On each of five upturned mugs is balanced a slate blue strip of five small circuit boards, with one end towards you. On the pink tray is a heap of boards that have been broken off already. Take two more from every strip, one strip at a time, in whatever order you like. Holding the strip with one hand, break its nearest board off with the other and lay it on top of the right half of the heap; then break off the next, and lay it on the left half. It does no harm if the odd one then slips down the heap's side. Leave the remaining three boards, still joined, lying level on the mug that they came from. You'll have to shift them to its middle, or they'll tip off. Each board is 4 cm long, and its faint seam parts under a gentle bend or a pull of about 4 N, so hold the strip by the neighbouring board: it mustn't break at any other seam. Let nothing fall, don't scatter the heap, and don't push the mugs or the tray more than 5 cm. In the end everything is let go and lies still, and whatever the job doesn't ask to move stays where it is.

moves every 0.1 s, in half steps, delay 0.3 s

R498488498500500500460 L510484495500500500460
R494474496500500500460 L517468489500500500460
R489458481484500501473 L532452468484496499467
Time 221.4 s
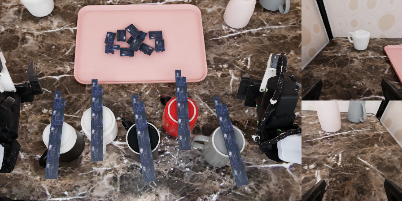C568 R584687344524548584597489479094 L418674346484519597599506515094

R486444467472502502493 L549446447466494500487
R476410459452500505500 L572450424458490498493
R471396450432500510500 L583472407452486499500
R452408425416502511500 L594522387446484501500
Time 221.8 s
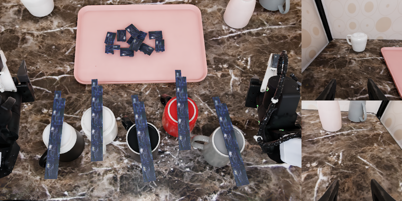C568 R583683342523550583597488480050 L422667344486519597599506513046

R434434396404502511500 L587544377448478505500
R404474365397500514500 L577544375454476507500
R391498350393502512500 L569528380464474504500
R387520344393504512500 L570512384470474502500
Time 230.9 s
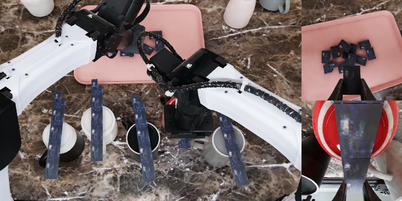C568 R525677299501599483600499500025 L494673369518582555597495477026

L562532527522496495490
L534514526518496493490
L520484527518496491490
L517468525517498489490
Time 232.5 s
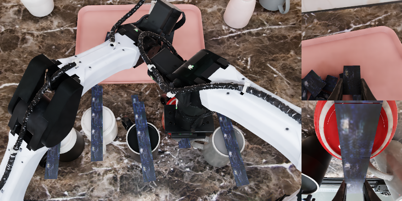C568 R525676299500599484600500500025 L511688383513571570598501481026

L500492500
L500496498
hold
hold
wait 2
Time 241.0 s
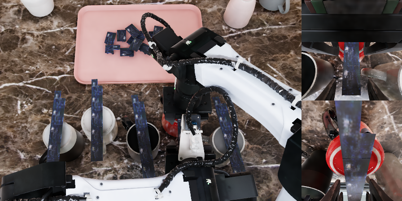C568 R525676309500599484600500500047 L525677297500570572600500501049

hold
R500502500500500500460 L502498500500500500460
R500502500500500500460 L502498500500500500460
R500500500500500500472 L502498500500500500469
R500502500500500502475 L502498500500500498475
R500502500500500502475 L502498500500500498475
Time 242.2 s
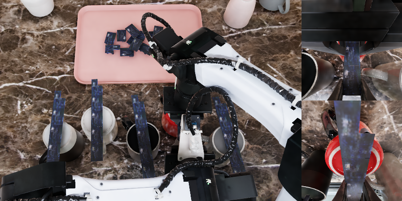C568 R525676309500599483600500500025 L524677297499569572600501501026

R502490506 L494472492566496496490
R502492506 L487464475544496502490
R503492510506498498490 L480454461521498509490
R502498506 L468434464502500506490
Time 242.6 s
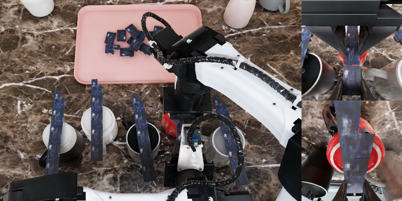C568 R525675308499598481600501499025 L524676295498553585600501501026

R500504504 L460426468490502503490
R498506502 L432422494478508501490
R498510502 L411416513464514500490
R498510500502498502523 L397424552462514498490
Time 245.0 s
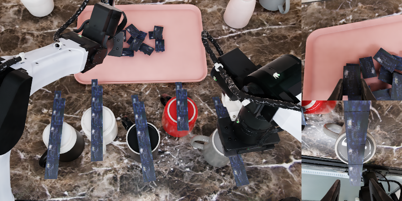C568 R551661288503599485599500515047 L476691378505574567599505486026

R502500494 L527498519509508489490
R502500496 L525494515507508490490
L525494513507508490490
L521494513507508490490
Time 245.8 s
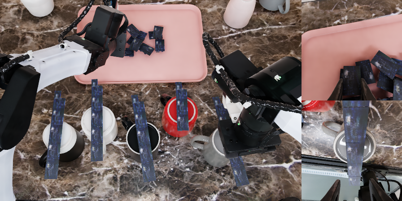C568 R551661287503599485599500516047 L479694380509572569599503484026

L504494504
hold
hold
hold
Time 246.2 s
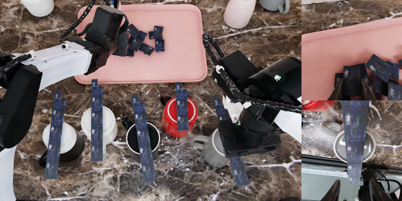C568 R551661287503599485599499516047 L481694382513570570598501482026

hold
L498500500500500502515
L498500498500500502515
L498500500500500500513
hold
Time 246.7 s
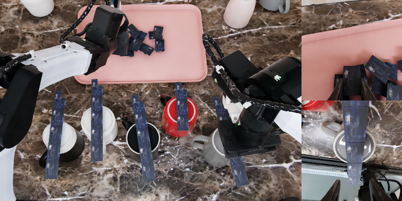C568 R551661287503599485599499516047 L481693382513570570598500481026

hold
hold
R500512500 L500472500
R500524502 L500446500
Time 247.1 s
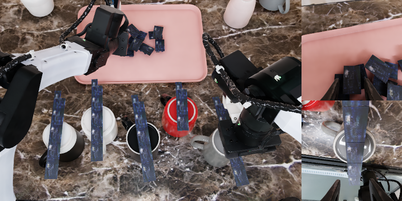C568 R551661287503599485599499516047 L481694382513570570598500481039

R497534510502498504500 L495424476492496504500
R491536521508498506500 L489396455488494507500
R491532521506500506500 L502368422494486504500
R495528514504500504500 L520360393498478504500
R495518512 L540382364498478504518
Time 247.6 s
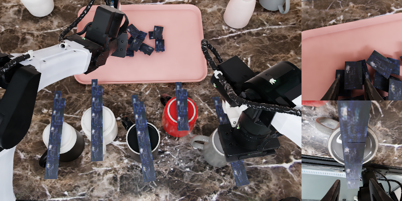C568 R552665286504598482599499516047 L480693379511574567598502481039

R495510510 L541416343494478506518
R493504512504500504460 L533446338490480507509
R495502510504500502460 L523460338492478506500
R495502510502502502472 L521462339494480506500
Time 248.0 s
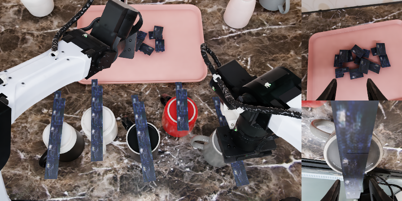C568 R552669286504598483599499517047 L488672364509573568599503484052

R494502508502502502475 L521460339498480506500
R496494508502502502475 L521458341500482504500
R496486508502502502475 L517456345502484504500
R492482506502518502490 L518448351506486502500
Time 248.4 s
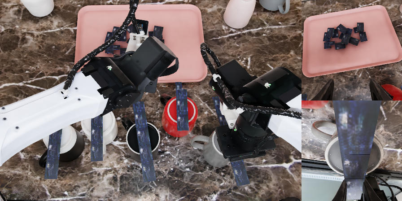C568 R552669286504599483599499517025 L499667338506576565599504485056

R488478503500532500490 L520438355508488500500
R482482503500552502490 L522436357510490495500
R476486503500566502490 L524442358510494495500
R474492503500562504490 L536464364512496497500
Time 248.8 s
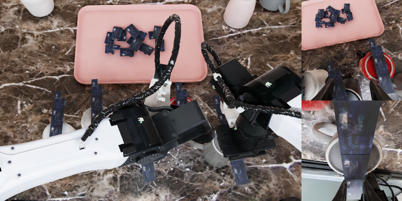C568 R552669287503599484599499514025 L509664311506577563598506483056

R474494507502554506490 L551486369512496501500
R478500507502538506490 L574514386514498501500
R484504505502524504490 L587530403514500501500
R490508501500514504490 L583540439514500501500
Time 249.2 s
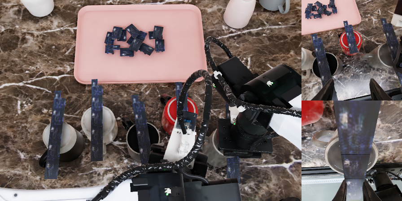C568 R550668287500599484599498488025 L521656285516575564598498478056

R496510496498508502490 L576542468514498499500
R496506494498506502490 L550528505512498501500
R494502496 L532516528512496501500
R494502496 L517502545512496499500
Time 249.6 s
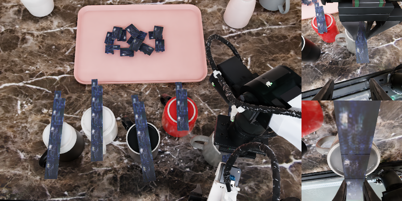C568 R549669288497599485597499477025 L538664267520573565596497473056

R496502496 L511496555512496501500
R496502496 L501498558510496503500
R496502496 L493504552510496507500
R496502496 L488506537511498509500
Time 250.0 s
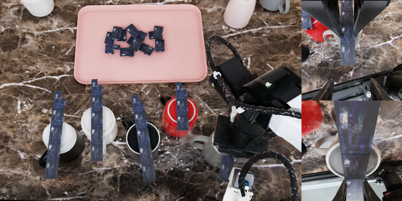C568 R549669288497599485597499476025 L545669268521572566596497473056

R496502498 L487502523509498510500
R496502498 L489498515508498508500
R496502498 L489498513508498508500
R496502498 L489498513508498508500
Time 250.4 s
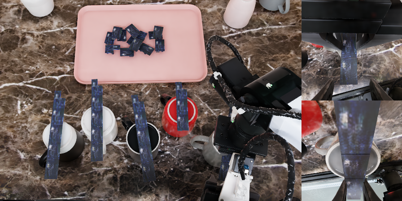C568 R549669288497599486597499475025 L546670274520572567597496475056

R496502498 L489498513508498508500
L489498511508498508500
L488498509506498506500
L492498506
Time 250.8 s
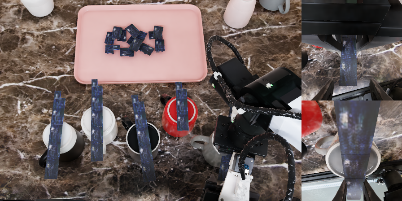C568 R548669288497599485597500474025 L545670274520571567597497475056

L496496504
L498498502
hold
hold
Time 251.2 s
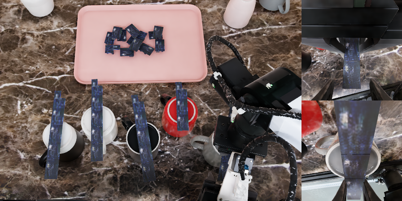C568 R548669288496599485597500474025 L544670276518570569597500475056

hold
L502498498500500498460
L502498498500500500460
L502498498500500498462
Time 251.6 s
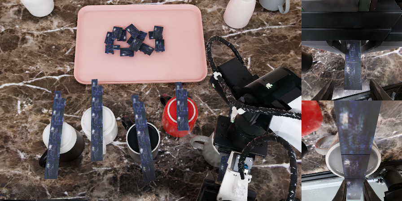C568 R548669288496599485597500474025 L544670276517570570597501476056

L500498500500500500475
L500498500500500500475
L500498500500500500475
R500496500 L500494498510500497490
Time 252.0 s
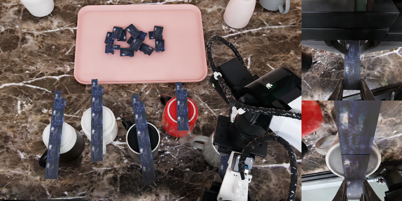C568 R548669288496599485596500474025 L544670276517570570597500476026

R500490500 L500488496518500495490
R500486500 L502474502539496484490
R500484500 L504460508561494475490
R500484500 L498464500565494476490
R500484500 L489470491559496479490
R502480498 L474466473537496490490
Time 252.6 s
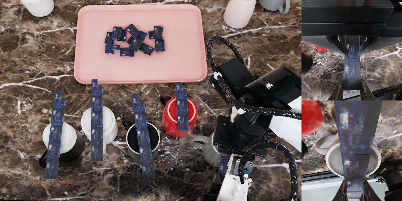C568 R548669288496599485596500474025 L544670276518564575597501476026

R504474498 L466462458520496497490
R503472482502502496490 L450452459502500500490
R500472468502508494490 L434452464488504503490
R498480460504506496490 L410448497476512505490
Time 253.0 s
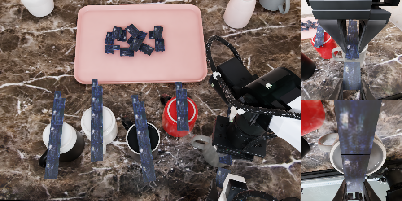C568 R547669287494599484597502474025 L542668272521544587597502476026

R498486458506502500490 L399432526464518502490
R504500470 L408438571462518498490
R509512481 L430458610466514494490
R512514495504504496490 L452496639472512498490
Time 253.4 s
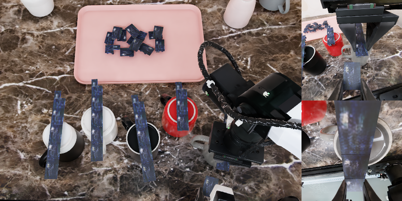C568 R544667283494599484597502475026 L531663269521547586596506473025

R512514499504502494490 L468522646478514501490
R510504503506502496490 L484528643482520499490
R510500503506502496490 L492522645484524493490
R510498503506502496490 L504514646487528489490
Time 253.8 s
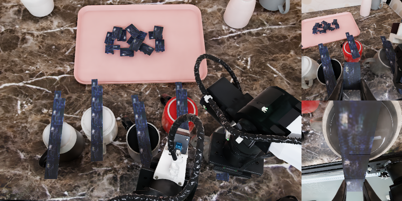C568 R545669279494598483597501475025 L514656291519559579597503475025

R510498503504502496490 L514508647491530486490
R510498503504500496490 L528512649495526486490
R510498503504500496490 L541528652497522490490
R510498501 L553546653498518492490
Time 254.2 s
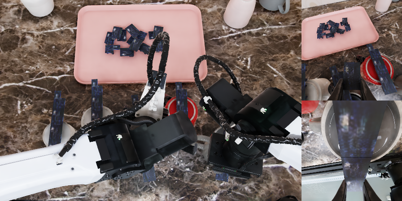C568 R544670279494598483597501475026 L505663318515567573597505476025

R510498501 L555546655501516490490
R510498501 L550544645503514486490
R508500502 L546544640505512484490
R508500502 L540548606507512484490
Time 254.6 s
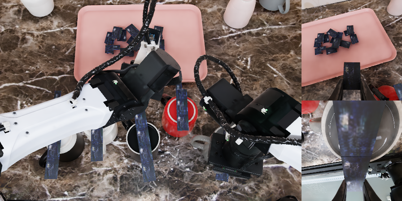C568 R545670279494598483597502475026 L504672344514571569597506475025

R508500502 L538550578507512486490
R508500502 L536542542505512486490
R506500500 L540528528507512486490
R504500500 L537516516507510486490
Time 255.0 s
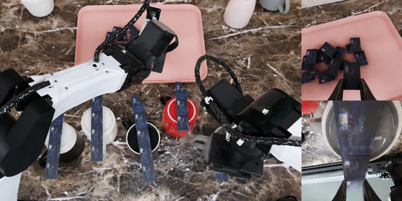C568 R545669279494598484597502475026 L504684365513572568597505477025

L533514512505510486490
L531508508505508488490
L528504504503510488490
L528498502503510490490
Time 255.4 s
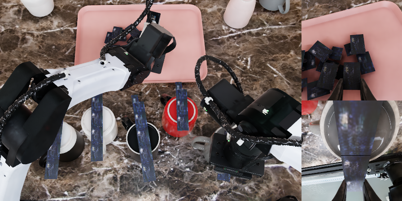C568 R545669279496599484597500475026 L505693368513572568597505476025

L524498503503508490490
L526498501503508490490
L524498501503508490490
L520498501502508492490
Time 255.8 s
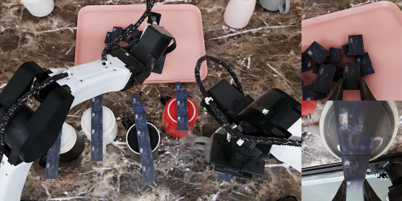C568 R546669279496599484597500475026 L506694369514572568597505475025

L512500499502506494490
L506502498
L502504498
hold
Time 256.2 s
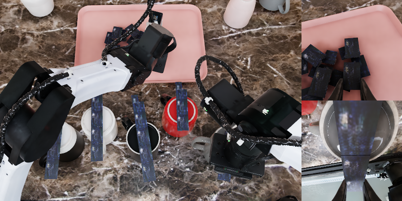C568 R546669279496599484597500475026 L508693370518570569596502473025

hold
hold
hold
R498500500500500502523 L498500500500498500515
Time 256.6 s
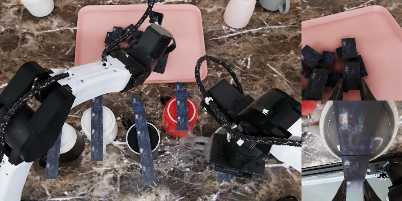C568 R546669279496599484597500475026 L509693369520570569596500472025

R500500500500500502523 L498500500500498500515
R498500500500500502520 L498500500500498500514
hold
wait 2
R500496508 L498474500
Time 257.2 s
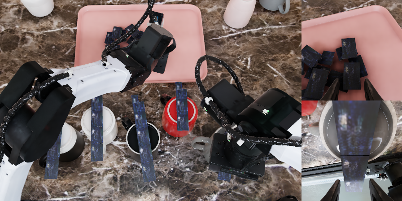C568 R546669279496599484597500475047 L509693369520570569596500472039

R503492518 L498448500
R506490532500498502500 L487420475494496506500
R504488540502494502500 L477388451490494509500
R503494546502494502500 L479356409492488504500
R505500548 L487338377496486498500
R506504544500498500500 L493356344498486498517
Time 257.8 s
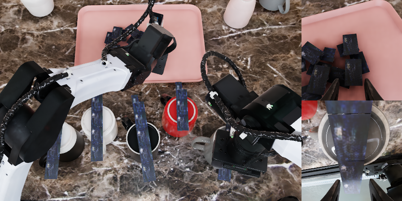C568 R547669281496599485597500474047 L507693367517574565596503472039

R504504540502500500500 L486392325494484500517
R500500530 L478434319492484506510
R497498522 L474452321492482508500
R495496518 L478454325496482508500
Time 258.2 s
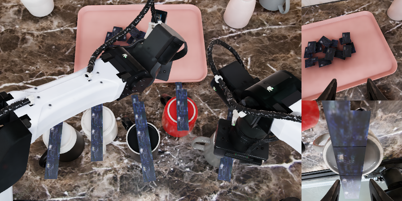C568 R549670286496598483597500474047 L509671349517574565597501474051

R495496516 L484448329500480506500
R495496516 L490446330504482504500
R495496516 L497440338508482502500
R495496512 L515440345510486495500
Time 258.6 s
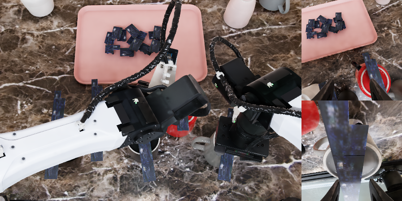C568 R549670288496598483597500474047 L512664319514577562597503475057

R496498508 L530450352512488493500
L561490368512492497500
L582522383514496501500
L590542423514496501500
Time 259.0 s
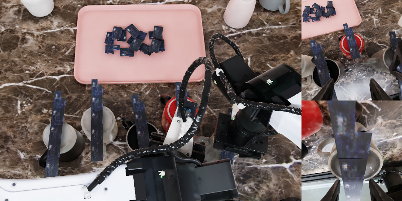C568 R549670289495599485597500474047 L520657290517576563597500474057

L590546457514496499500
L560530501512496499500
L540514532512496499500
L515500549510496499500
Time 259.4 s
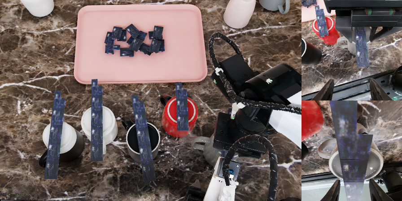C568 R549670290495599485597501474047 L538664269521573565596498471057

L511492557510496499500
L503494556510496501500
L497500548510498505500
L492502533508498508500
